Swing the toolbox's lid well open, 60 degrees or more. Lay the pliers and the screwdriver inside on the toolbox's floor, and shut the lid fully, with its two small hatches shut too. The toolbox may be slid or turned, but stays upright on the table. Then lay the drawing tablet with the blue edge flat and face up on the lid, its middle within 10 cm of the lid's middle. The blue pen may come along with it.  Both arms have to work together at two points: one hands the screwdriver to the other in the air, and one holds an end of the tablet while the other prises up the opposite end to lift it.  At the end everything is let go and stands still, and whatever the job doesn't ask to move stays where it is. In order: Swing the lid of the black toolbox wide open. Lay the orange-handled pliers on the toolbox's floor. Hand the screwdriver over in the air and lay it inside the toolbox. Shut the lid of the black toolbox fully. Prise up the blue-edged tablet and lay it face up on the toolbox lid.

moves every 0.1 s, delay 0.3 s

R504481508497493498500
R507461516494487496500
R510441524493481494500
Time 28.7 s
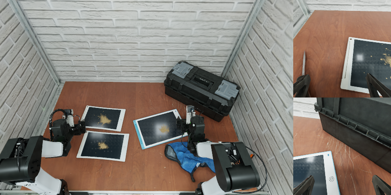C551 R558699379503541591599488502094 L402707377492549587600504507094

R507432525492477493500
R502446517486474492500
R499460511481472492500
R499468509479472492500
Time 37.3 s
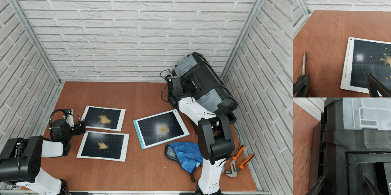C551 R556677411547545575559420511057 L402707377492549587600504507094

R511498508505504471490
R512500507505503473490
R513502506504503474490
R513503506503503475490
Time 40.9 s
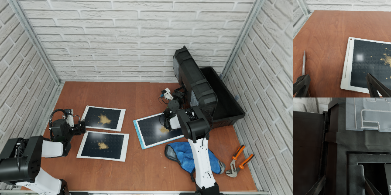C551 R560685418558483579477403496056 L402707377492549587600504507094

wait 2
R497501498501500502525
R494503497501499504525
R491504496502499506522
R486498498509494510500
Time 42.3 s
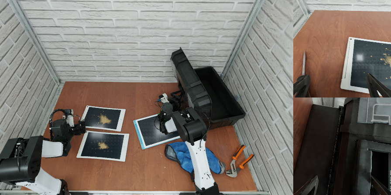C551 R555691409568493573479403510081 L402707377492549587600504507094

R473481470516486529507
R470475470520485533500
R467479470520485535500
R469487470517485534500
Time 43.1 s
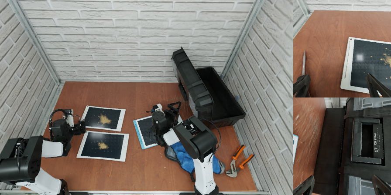C551 R546691386564508577501400509093 L402707377492549587600504507094

R481499465512491538500
R483500470510493535500
R489500468510495537500
R494502466509497538500
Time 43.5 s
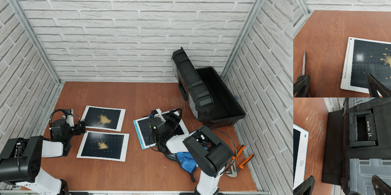C551 R544689374558514580517402505093 L402707377492549587600504507094

R495505470508498534500
R500504470508500535500
R505507469507503535500
R505507472506502533500
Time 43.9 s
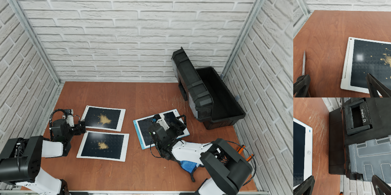C551 R545686363555520581534406500093 L402707377492549587600504507094

R510506472506505534500
R515509472505507534500
R514510474505507533500
R517511473505508534500
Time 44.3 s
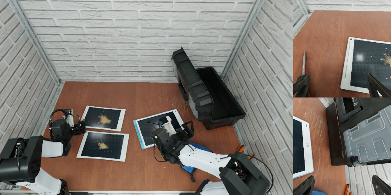C551 R550683354556524579547412493093 L402707377492549587600504507094

R521513472504510535500
R519514474503509534500
R520515475503510534500
R521518474503511535500
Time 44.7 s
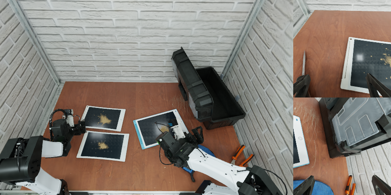C551 R558681347559529575558420485093 L402707377492549587600504507094

R516520478502510533500
R516521479503511534500 L497497497494497498500
R517523481503511534500 L493495493489494496500
R511523485504509532500 L493492494489494496500
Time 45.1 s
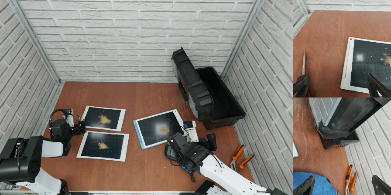C551 R570679339563536568567430475093 L402707377492549587600504507094

R510523488505508533500 L491492492487492495500
R510525491505508534500 L488500486481491494500
R504523496505506531500 L489504485483492495500
R502524501508504531500 L488501484482490495500
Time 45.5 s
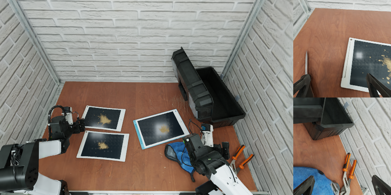C551 R581681331568545558571441463093 L401704377492554584600502509094

R502524507510504532500 L488501481480490494500
R500520510512503529500 L489500484483491495500
R499519517514502529500 L487498483483491495500
R501520523517502529500 L488501480481490495500
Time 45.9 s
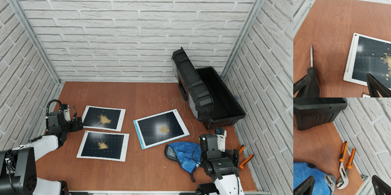C551 R592685324569557544572449453093 L399703374490566574599499515094

R501516523517503526500 L489501483484492496500
R503517526519503526500 L488503483482492495500
R507516530521504525500 L487509480479492494500
R507512529521505522500 L489509483481493495500
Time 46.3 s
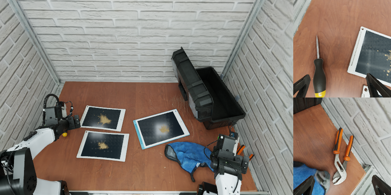C551 R600692318565570530571459443093 L396700372488577563597497522094

R508509531521505520500 L490509482482494495500
R509504535523505517500 L492511481482495495500
R515500533524508516500 L490510483482495495500
R510494535524506511500 L494508486486496496500
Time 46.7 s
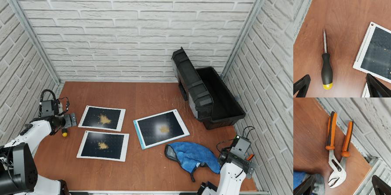C551 R606701315554582520571469436093 L393700370488585551596497529094

R509491536524505509500 L495506487488497496500
R508490536523505508500 L496506487489497496500
R509492533522506509500 L495505489490497497500
R508492532522506508500 L496505490491498497500
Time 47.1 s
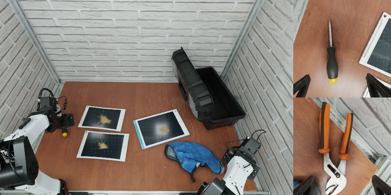C551 R611706315546587516568477430093 L390702368489592538595498532094

R506491532522505507500 L497504490491498497500
R506491532521505506500 L496503492492498497500
R506491532521505506500 L496503492492498498500
R506491532521506506500 L496503492493498498500
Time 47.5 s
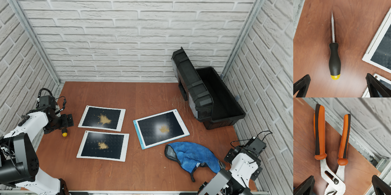C551 R614708315542590515566482427093 L389703366490594532594498534094

R505490531521506505500 L497504492493498498500
R503489532521505504500 L498503493494499498500
R501488532521504503500 L499502494496499498500
R501487532520504503500 L499501494496499499500
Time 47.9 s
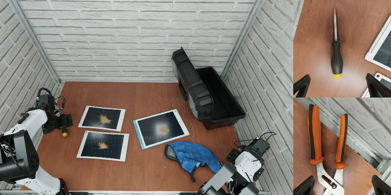C551 R616709315539591514564484425093 L388703365491596527594499535094

R500487531520504503500 L499501495497499499500
R500488531520504504500 L499501496
R498490528519503504500 L499501498
R496492523516503504500
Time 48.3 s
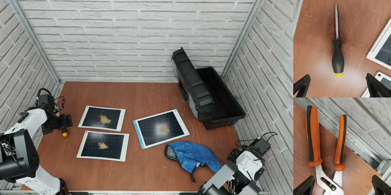C551 R617709316539591514564484425093 L388703364492597525593499536094

R495495517512502505500
R495497512509502504500
R496497508506501503500
R497499504504501502500
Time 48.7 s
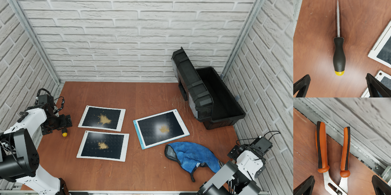C551 R618707320540589523562492422093 L387704363492597523593499536094

R498499502
hold
hold
R500501498
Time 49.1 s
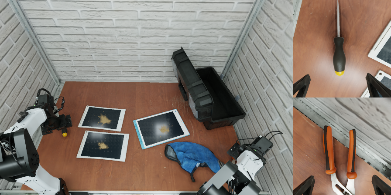C551 R617706323537588528561500421093 L387704363492597523593499536094

R500501498
R500501498
R499501498
R499501498
R499501498
R499502498
R499502499
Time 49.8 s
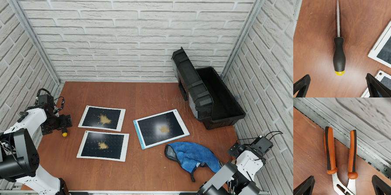C551 R617706323537588529561501421093 L387704363492597523593499536094

R499502499
R503511502 L500512502500499500461
R506518505499499500500 L499521503500499500461
R508524507 L499528503500498500480
R506521506 L501525500
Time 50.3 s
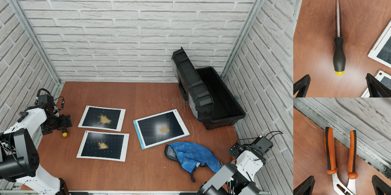C551 R617706323537588529561501421093 L387704364492597523593499536084

R507516506 L501521500
R508513507 L500517502
R506515506 L500518501
R504515504 L501518499
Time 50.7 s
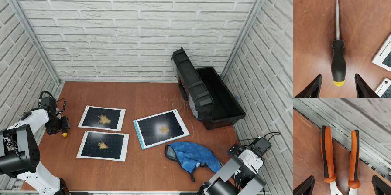C551 R619711324536589528561501421093 L387710365492597522593499537055

R503514503 L501516498
R503513504 L501515497
R503513503 L501515497
R502513503 L501515496
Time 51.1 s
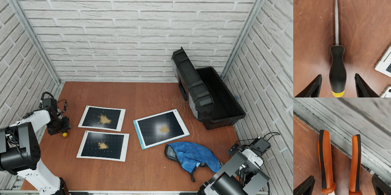C551 R621714326537588529561500421093 L387713367492597524593499537055

R500511502 L501512496
R499509501 L501509495
R498507500 L502507494
R498507499 L502507493
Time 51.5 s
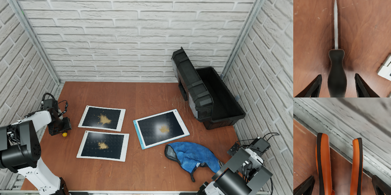C551 R622716327538588529561500421093 L386716368492597524593499537055

R497508499 L502507493
R497508499 L502506494
R497506499 L501503497
R498503499 L500502498
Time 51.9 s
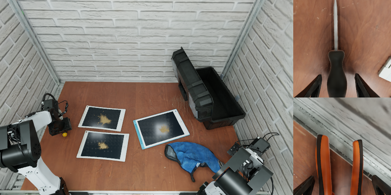C551 R623717327538587530561500421093 L386717367492597524593499537055

hold
hold
hold
hold
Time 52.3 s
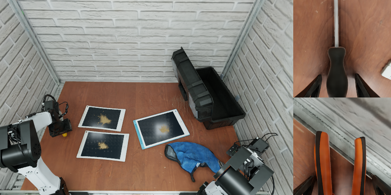C551 R622718327537588529561500421093 L387718366492597523593499538055

R500501500500499500460 L500500500500500500460
R500501500500499500460 L500500500500500500460
R500500500500500501460 L500500500500500500465
R500500499500500501460 L500500500500500500471
R500500499500500500460 L500500500500500500471
